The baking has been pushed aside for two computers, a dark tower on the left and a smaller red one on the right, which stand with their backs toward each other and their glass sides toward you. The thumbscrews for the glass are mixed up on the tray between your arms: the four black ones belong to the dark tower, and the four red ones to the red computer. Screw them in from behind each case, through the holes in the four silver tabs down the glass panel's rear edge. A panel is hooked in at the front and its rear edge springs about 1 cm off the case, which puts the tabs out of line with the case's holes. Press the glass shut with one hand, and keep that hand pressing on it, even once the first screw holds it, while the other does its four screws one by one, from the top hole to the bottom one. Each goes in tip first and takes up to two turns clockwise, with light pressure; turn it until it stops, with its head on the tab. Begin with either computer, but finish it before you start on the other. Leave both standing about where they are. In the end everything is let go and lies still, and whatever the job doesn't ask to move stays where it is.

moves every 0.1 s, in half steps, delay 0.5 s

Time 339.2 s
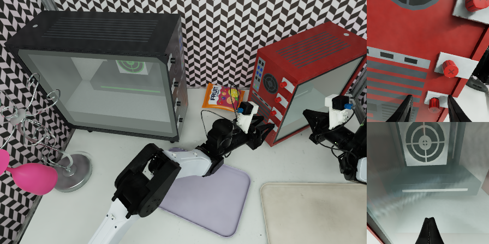C550 R586644377454510588589501546000 L558652374588498547543466417047

R500500500 L503510490341508421490
L502510488383506444495
L502510488424504464500
L503510490457504482500
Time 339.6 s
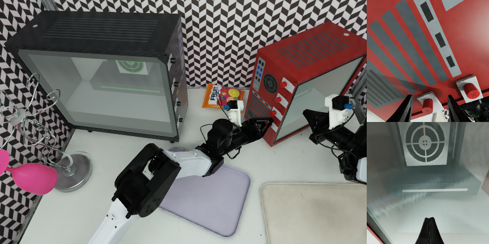C550 R586644377454510588589501546000 L558652374588498547516407466047

L502510488475502491500
L502510488483502496500
L502510488488502498500
L501510490492502499500
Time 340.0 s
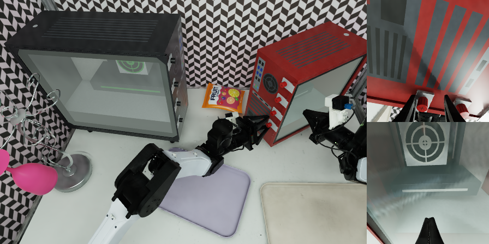C550 R586644377454510588589501546000 L559652374588498547483406528038

L499508492
L497504496
hold
L498494500
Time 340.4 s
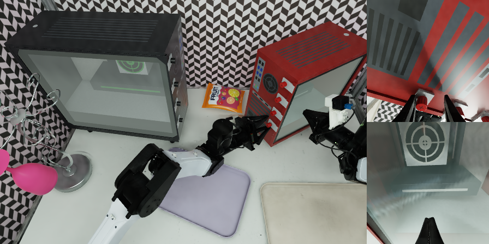C550 R586644377454510588589501546000 L559652373588498547477411539038

L500492500
L500492500
L500490500
L500492500
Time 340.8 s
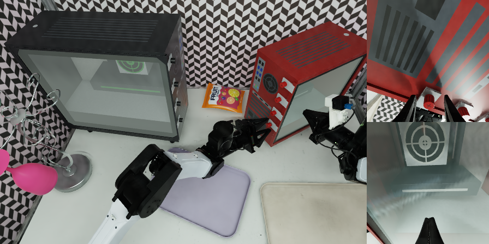C550 R586644377454510588589501546000 L559654372588500547478412543038

L500492500
L500492500
L500492500
R498500502 L502492500502500500488
L504490497502500500488
L504490499502500500474
L504490499502500500480
L504490501502500500491
L506492501502500500494
L506492501542500522494
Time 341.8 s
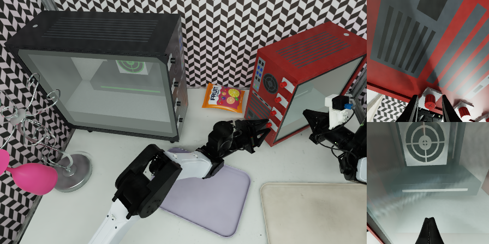C550 R586644377454510588589501546000 L559654372588501547478412543030

L506492501583500543494
L506492501616498560490
L506492501633498570490
L506494501642498573490
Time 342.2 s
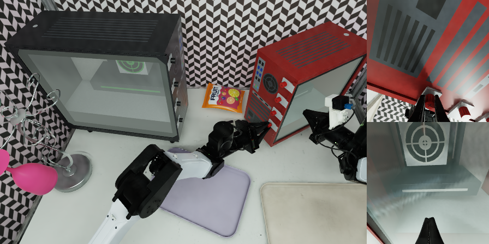C550 R586644377454510588589501546000 L559654372588500547478412543013

L504496501646498576490
L506496501646498576490
L506498501648498578490
L506498501648498578490
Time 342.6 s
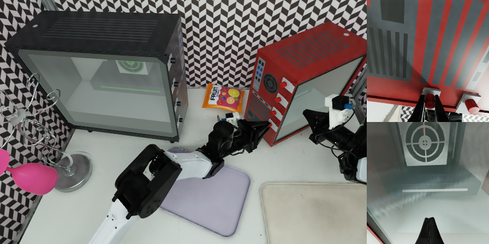C550 R586644377454510588589501546000 L559654372588500547495400508013

L504500501651496580490
L505500503648496578490
L505502503648496578490
L503502504648496578490
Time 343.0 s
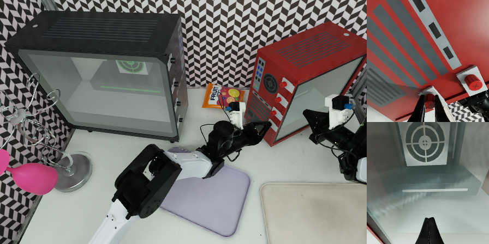C550 R586644377454510588589501546000 L559653373588499547529422444013

L503502506648496578490
L503502506648496578490
L503502506648496578490
L501502508648494578490
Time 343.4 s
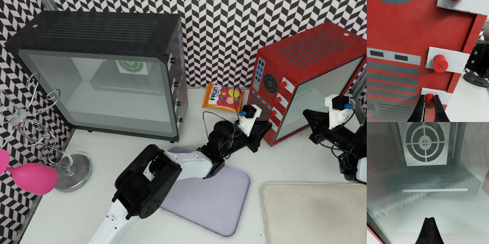C550 R586644377454510588589501546000 L559653372589499546546491412013

L501502508650494578490
L501500508653494579490
L501498508657494581490
L499496508628496565490
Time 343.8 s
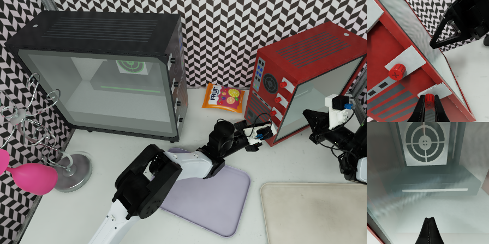C550 R586644377454510588589501546000 L559652372589499545534566433013

L501496508600496551490
L499496506571498534524
R500500500 L499496506550498523524
L499494506530498514517
